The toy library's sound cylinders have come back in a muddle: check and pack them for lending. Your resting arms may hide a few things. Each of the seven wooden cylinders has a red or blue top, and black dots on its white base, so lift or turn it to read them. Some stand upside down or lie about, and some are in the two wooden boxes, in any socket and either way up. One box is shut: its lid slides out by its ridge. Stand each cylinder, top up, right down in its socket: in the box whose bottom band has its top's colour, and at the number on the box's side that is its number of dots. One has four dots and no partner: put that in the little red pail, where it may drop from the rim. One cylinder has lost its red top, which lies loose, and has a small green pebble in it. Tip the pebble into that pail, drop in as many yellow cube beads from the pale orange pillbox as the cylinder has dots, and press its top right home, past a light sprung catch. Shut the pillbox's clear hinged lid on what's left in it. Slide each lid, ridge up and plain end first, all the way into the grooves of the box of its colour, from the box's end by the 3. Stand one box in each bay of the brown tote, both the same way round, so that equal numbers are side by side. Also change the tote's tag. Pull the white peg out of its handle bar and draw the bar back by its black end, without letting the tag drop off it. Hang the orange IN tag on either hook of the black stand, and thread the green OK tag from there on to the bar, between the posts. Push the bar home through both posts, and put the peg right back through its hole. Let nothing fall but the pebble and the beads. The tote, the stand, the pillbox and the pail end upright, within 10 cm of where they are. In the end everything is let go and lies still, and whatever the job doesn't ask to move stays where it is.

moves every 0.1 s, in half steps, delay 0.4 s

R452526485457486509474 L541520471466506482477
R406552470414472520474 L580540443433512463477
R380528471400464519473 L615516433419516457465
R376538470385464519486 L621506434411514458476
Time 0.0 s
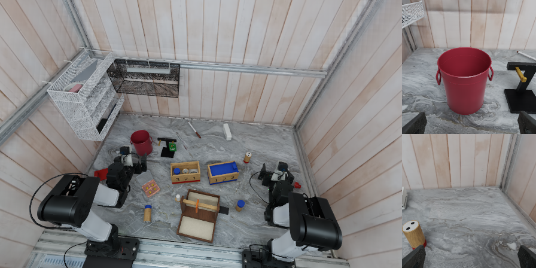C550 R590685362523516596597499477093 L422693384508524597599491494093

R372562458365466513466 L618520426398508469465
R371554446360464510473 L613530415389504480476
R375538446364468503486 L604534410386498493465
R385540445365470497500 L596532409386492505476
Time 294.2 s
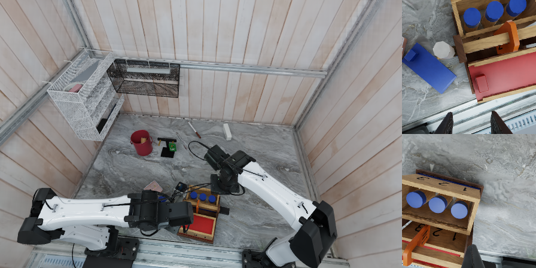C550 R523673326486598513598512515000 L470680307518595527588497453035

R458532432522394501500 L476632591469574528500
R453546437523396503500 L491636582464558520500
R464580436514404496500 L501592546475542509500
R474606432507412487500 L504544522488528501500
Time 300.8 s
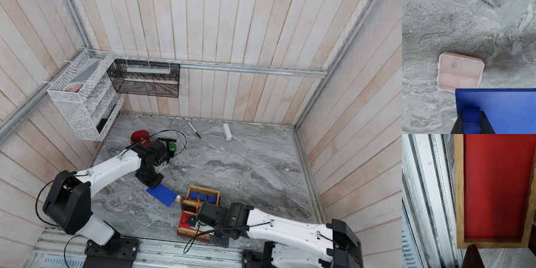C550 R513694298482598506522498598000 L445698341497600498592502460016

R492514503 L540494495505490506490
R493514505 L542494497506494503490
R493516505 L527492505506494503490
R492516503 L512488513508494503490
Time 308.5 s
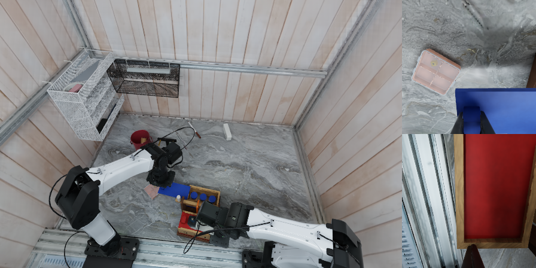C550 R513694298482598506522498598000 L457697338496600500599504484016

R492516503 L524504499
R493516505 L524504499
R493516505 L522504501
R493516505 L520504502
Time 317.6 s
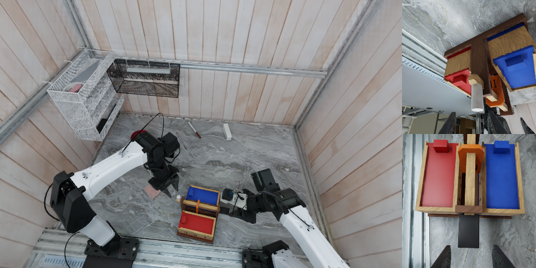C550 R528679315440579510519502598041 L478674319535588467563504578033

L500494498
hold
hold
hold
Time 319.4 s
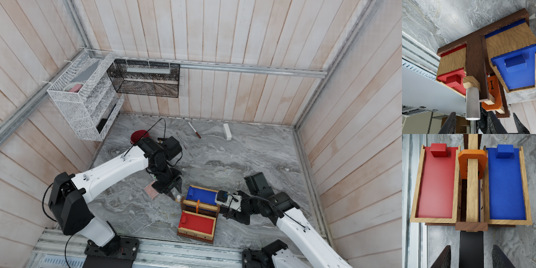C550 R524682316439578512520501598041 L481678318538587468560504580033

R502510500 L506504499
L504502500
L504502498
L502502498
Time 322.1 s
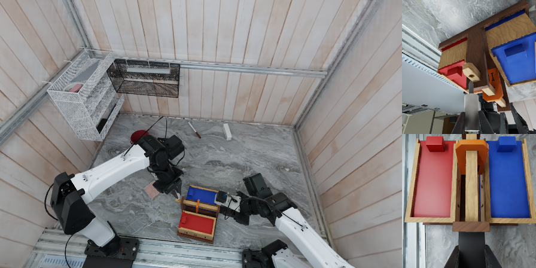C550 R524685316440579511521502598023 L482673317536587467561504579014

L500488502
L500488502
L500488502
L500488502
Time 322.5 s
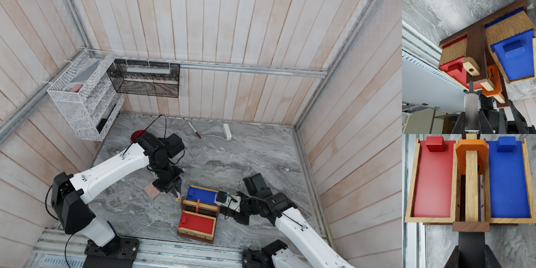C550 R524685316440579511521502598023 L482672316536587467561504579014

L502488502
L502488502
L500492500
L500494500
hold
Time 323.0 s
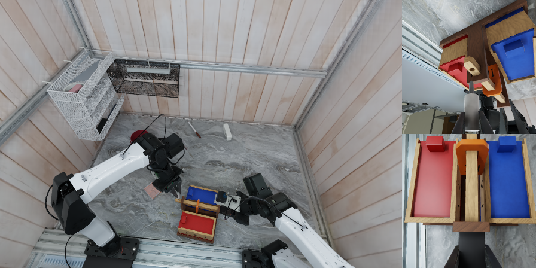C550 R524685316440579511521502598023 L482671316536587467561504579014

hold
hold
hold
hold
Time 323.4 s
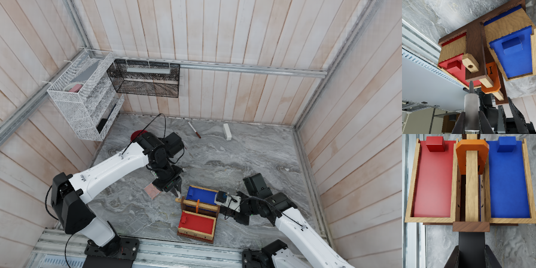C550 R524685316440579511521502598023 L483670317537587467561504579014

hold
hold
R513502488500494500490 L513496525523528475490
R527504475500486498490 L530490549544556449490
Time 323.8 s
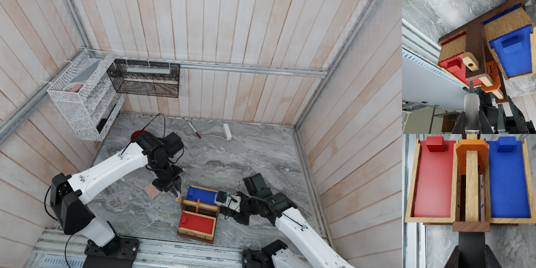C550 R524685316440579511521502598023 L482670317538586467561503579014

R549504468500486498490 L534496567561572437490
R564504464500488498490 L534510569567578436490
R570504462500488498490 L534524565572578441490
R568502462500486498490 L534528567576578443490
R565502470500492500490 L534528567582576446490
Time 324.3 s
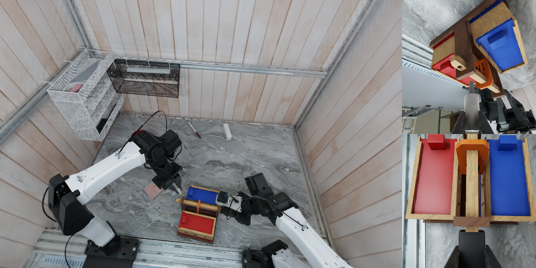C550 R527685315440579511519501598023 L484668322547584472572482567014

R566500478500498500490 L536528570586576446490
R552504482503498508490 L536532570591574449490
R541512487504498514490 L536536572593574451490
R529520491508494519490 L536544572594572455490
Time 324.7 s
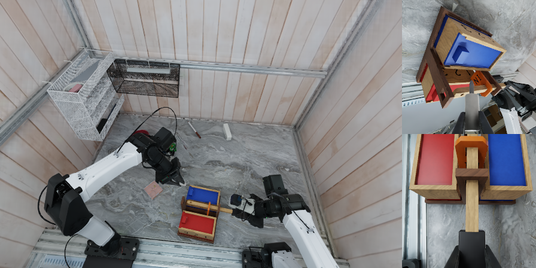C550 R539685313440579512520500598023 L484675330559578478580448530014

R519528492511494527490 L537550574596570457490
R507522493510494521490 L536556572596570461490
R502512496511494511490 L534556571600568460490
R500504498510496501490 L534558571602566462490
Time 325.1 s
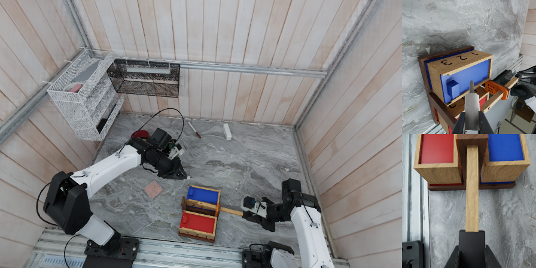C550 R547687311436576512522503597023 L486681341569571486568429481014

R497502494 L532560567604566462490
R495502493 L534564567607564464490
R495502491 L532566567609562463490
R495502491 L527584557597556469490
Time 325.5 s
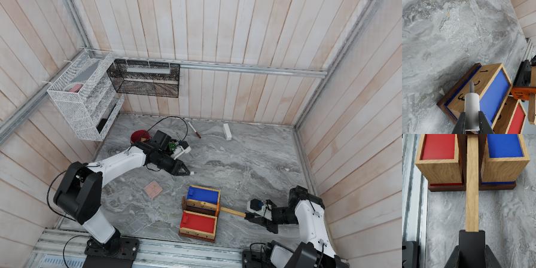C550 R549689311429570514520501598023 L489692352577564490544437436014

R495502493 L520598550584550474490
R495502493 L516588532562536481490
R497502492 L512570521545526485490
R497500494 L514542515533518486490
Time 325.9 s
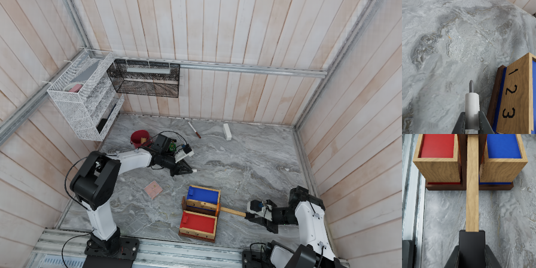C550 R549689311430569515520499598023 L493704363583556494515468406014

R497500494 L511536507523512487490
R499500494 L508528503513508490490
R499500494 L506520499509506491490
R499500494 L504516496505506493490
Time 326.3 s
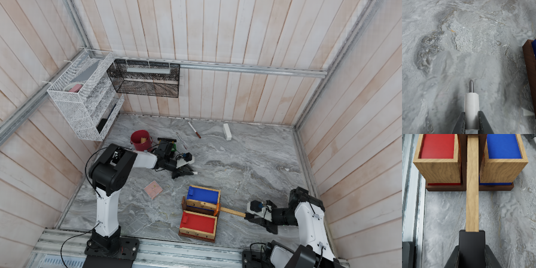C550 R549690311429569515521499598023 L494716368584553494501488401014

R499500494 L504516496505504493490
R500500496 L501518494504504496490
L501518494502504496490
L501516492
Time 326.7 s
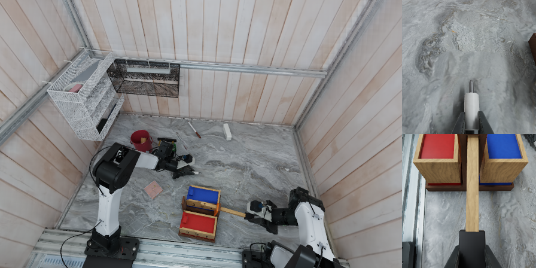C550 R549690311429569515521500598023 L495717370586551495499493400014

L501508494
hold
hold
hold
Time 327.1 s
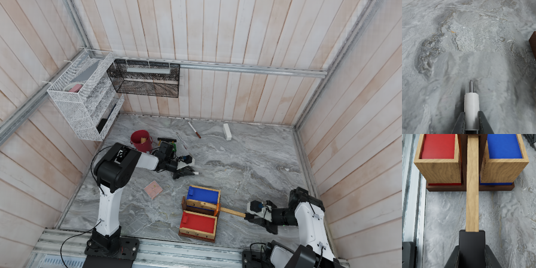C550 R548690311429569515521500598023 L495719369586550495498493400014

hold
hold
R504500502498496498490 L500502500500500500519
R509500507500494498490 L500502500500500500519
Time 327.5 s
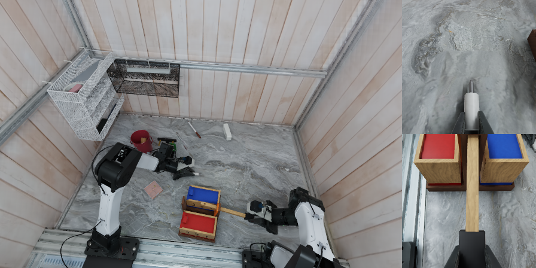C550 R549690311429569515521500598023 L496719369587549495497494400014

R509500507500494498490 L500502500500500500515
R507498507504496496490
R505496506506496495490 L491488491491496507500
R505496506506498495490 L484474484483494514500
R507496505506498495490 L486428465483492524521
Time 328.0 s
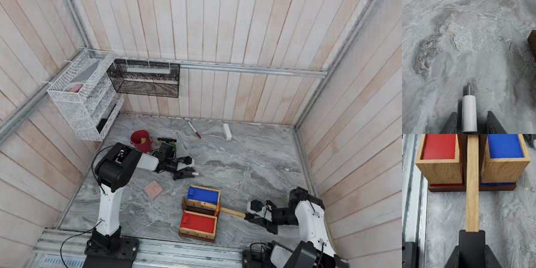C550 R549690311428568512520503598023 L496719369587549495497495400032

R507496505506498495490 L493378455489490531521
R505496506 L501346439495490541511
R502498504 L507350421492490551500
L503374403489488566500
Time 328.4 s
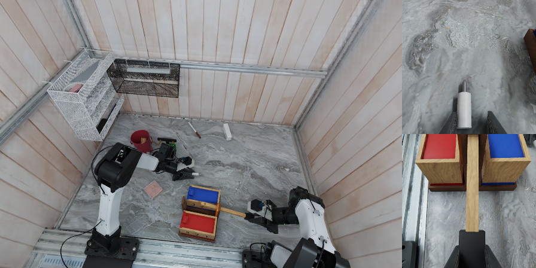C550 R549690311428568512519502598023 L494718366585553491498487401042

L492394392487486578500
L488410381492490589500
L488416377501494597500
L498446375513502599500
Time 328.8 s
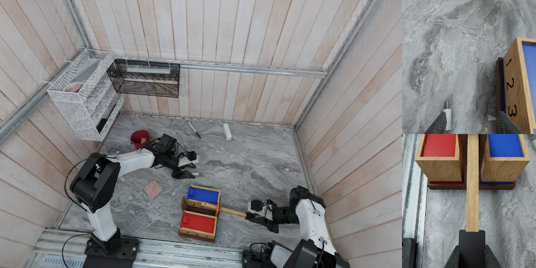C550 R549690311429569513518501598023 L498692356575566493499489401052

L504480379521508600500
L501554389523512598500
L497596402525514594500
L474576449522506568500
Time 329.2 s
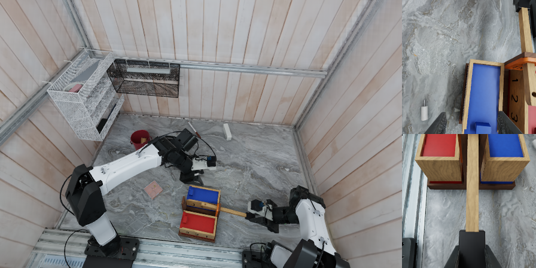C550 R549690311429569513518501598023 L505674336548587491496492400052

L467530492519498540500
L465486524516490516500
L475470527515490506500
L482470520512492503500
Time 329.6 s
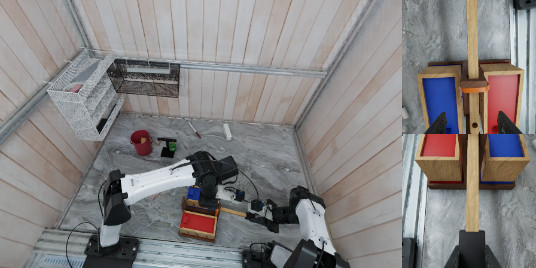C550 R549690311429570513518501598023 L511686315507600493482495402052

L486470516512494501500
L489474511510496501500
L491478507506498499500
L494482503
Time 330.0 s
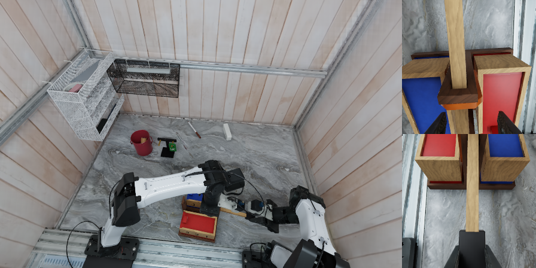C550 R549690311429570513518501598023 L508687317500600497485497401052

L496488500
hold
hold
L502506500
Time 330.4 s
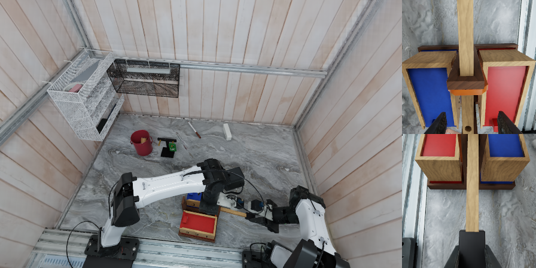C550 R549690311429570513518501598023 L506684318499600501487500401052

L502506500
L502506500
L502506500
L502506500
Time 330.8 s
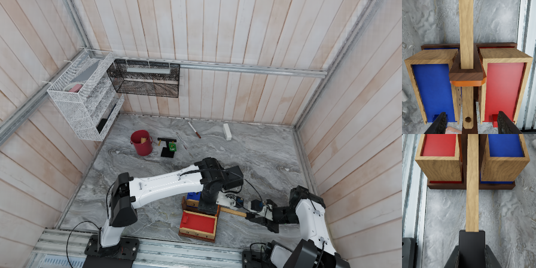C550 R549690311429570513518501598023 L506683318500600501487501401052

L502506500
L500506502
L500506502
L502506500
L502506500
L500506498
L500506498
L500506498
L512516499498498496500
L522526499497498492500
L522524498497498490500
L526524497495496491500
L528520495493496491500
L525518493493496491500
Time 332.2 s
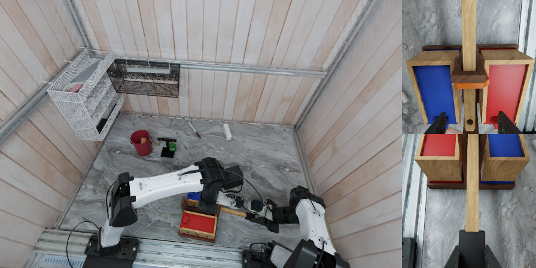C550 R549690311429570513518501598023 L507684319501600501487502401052

L519520492493496495500
L517520492494496497500
L521516492494498499500
L523516489494498499500
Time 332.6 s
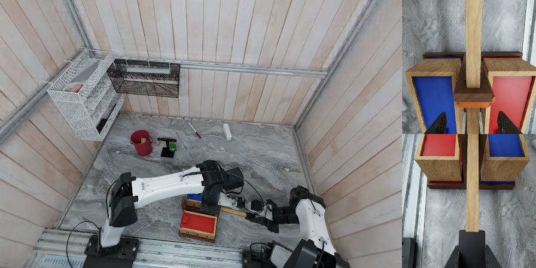C550 R549690311429570513518501598023 L510687319505600501488502401052

L527512489
L525502491496498496500
L523494491497498494500
L517494490497500494500
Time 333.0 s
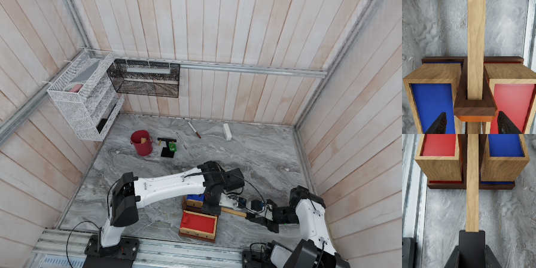C550 R549690311429570513518501598023 L511690319504600500489501401052

L515494490495500494500
L515496490495500494500
L513496490
L513496490
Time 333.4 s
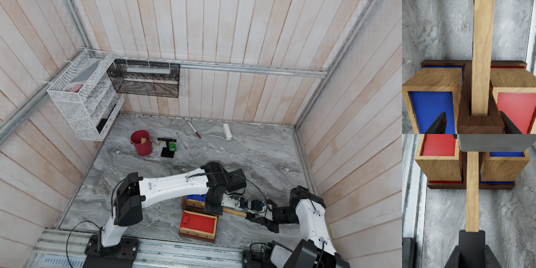C550 R549690311429570513518500598023 L512691319504600500490500401052

L509496493
L506498495
hold
hold
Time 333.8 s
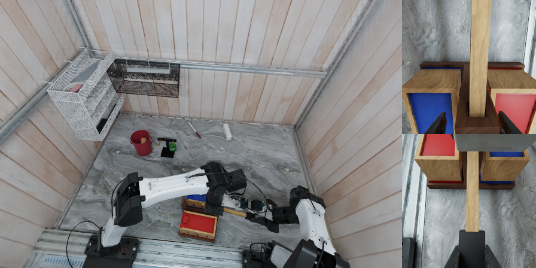C550 R549690311429570513518500598023 L513691318506600499490499401052

hold
hold
hold
L500500502502500502474
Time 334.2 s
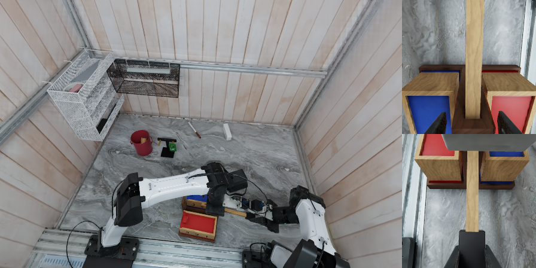C550 R549690312429570513518500598023 L514691317507600498490498401052

L500500502502500502474
L500500502502500500486
L498500502502500500492
L498500502502500500492
L498502500500500502492
L496502500
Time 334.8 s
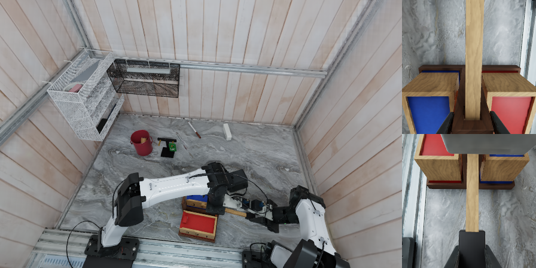C550 R549690312429570513518500598023 L514691317506600498490498401036

L498500500
L488498503505504506490
L478496504507506511490
L465494508507506511490
L449492510505506509490
L435490511503504510490
L421488511503504510490
L435490511501502510490
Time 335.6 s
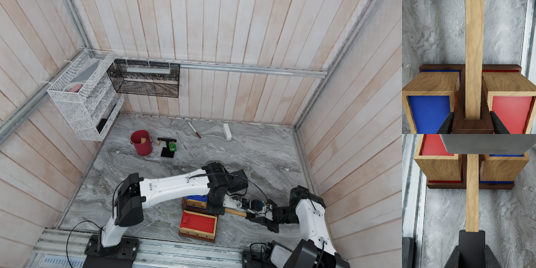C550 R550690312430570513518500598023 L514690318505600499489500401036

L439492509499502508490
L445492508499502508490
L443492509499502508490
L451494508499502508490
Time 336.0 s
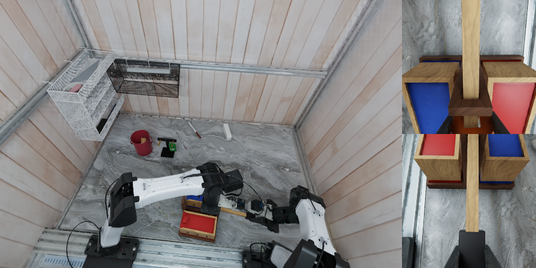C550 R549690312430570513518500598023 L508689319505600501488501401036

L454494505499502508490
L454494505499502508490
L452494505499500506490
L453494507499500506490
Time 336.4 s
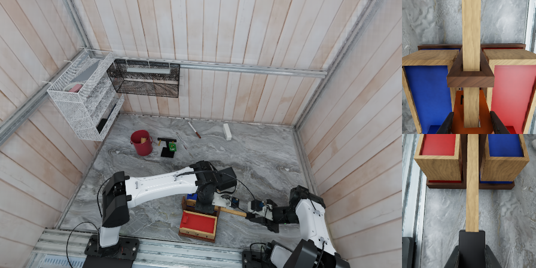C550 R549690312430570513518500598023 L504689320504600501488501401036

L453494507499500506490
L458496507499502506490
L466496504499502506490
L472494503
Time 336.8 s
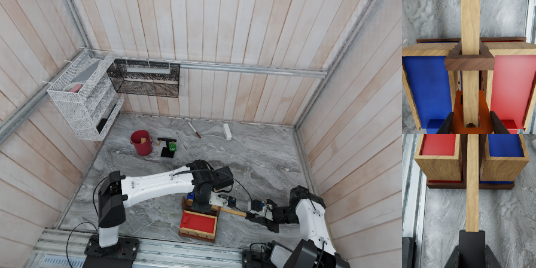C550 R549690312430570513518500598023 L501688320504600501488501401036

L476494501
L476494501
L478494502
L480494502
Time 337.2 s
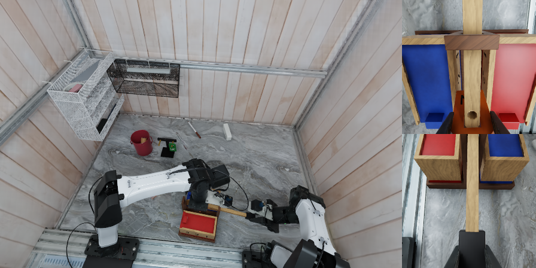C550 R549690312430570513518500598023 L498688321503600501488501401036

L490490501
L496490500
L500494498
hold
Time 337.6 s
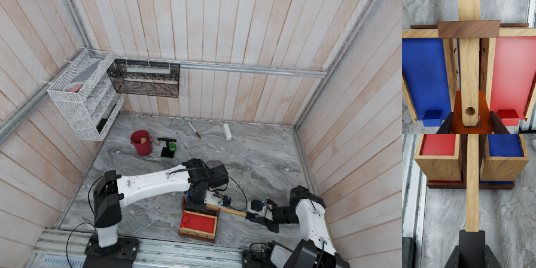C550 R549690312430570513518500598023 L496689321500600500488500401036

hold
hold
L494490497500500502490
L485478494499500506490
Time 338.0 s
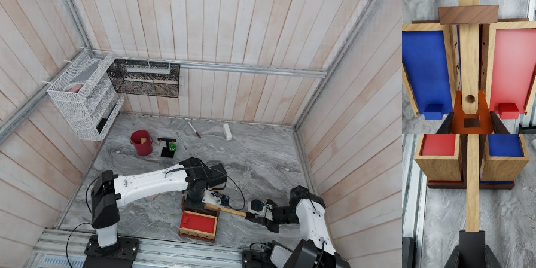C550 R549690312430570513518500598023 L495687321500600501487501401036

L485460494499498506490
L491440495
L502400516505486487490
L504372532509474475490
L472398574509446475490
L440436606506424479490
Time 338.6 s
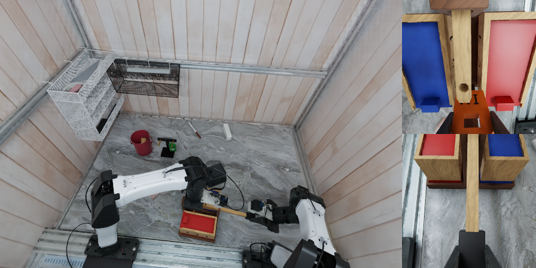C550 R550690312430570513518500598023 L493683320498600500487499401036

L416496624499408490490
L416534626496404496490
L423558623494406497490
L434558626497408492490
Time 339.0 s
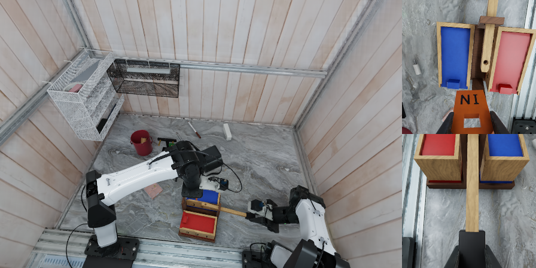C550 R550690312430570513518500598023 L490666330511599506508506400036

L435560632499410490490
L437564634499410492490
L439576634499414492490
L439586632497416492490
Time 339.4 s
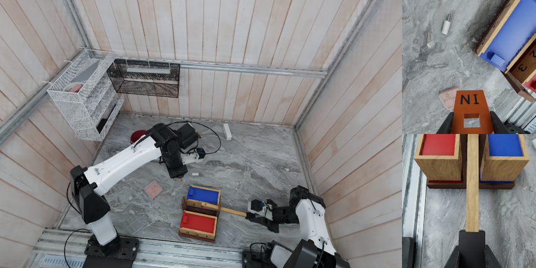C550 R550690312430570513518500598023 L472673347507600507555502416036

L437588632499420492490
L435588634499420492490
L436592628499428494490
L438592626501436494490
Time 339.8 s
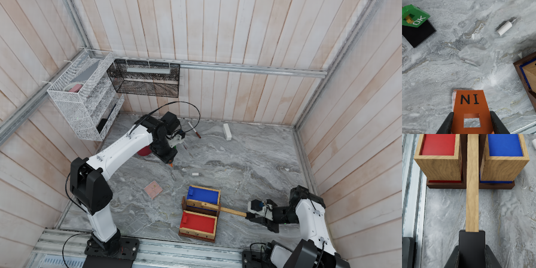C550 R550690312430570513518500598023 L459681365506599509586500449036

L466562588504458496490
L490534555506476495490
L510512531506490495490
L517504522506496497490
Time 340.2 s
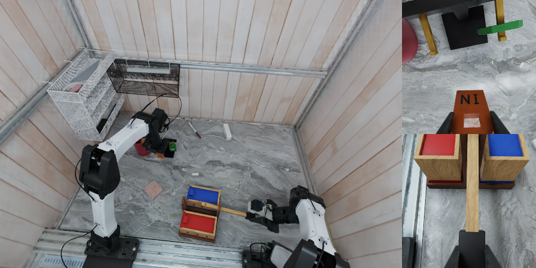C550 R550690312430570513518500598023 L446695382503600506599498485036

L514506519504496498490
L514508517
L512510515
L507512509
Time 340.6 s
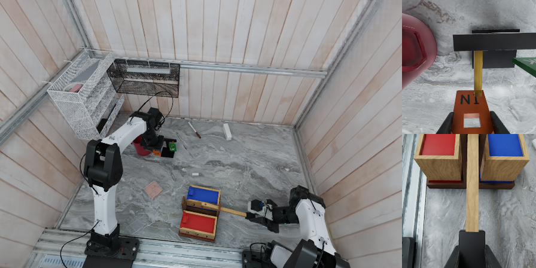C550 R550690312430570513518500598023 L443699386503600507600497495036

L502508504
hold
hold
hold
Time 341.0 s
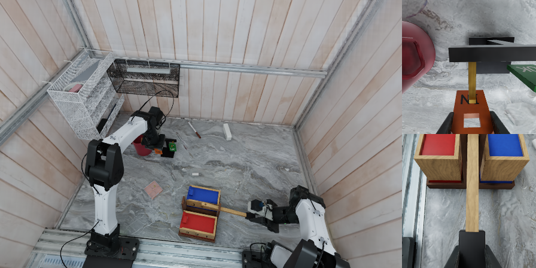C550 R550690312430570513518500598023 L445700388504600509600497497036

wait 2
L500498504
L501496510
L502496514
L499500510
L496504500
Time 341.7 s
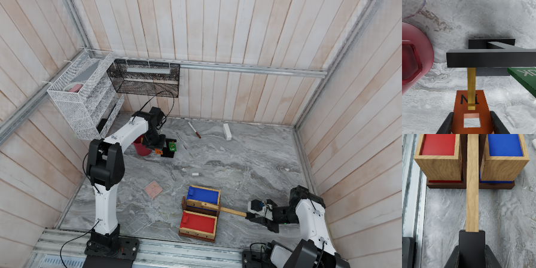C550 R550690312430570513518500598023 L445700389504600509600497497036

L495506494494502501490
L495506493
L497504492
L497504492
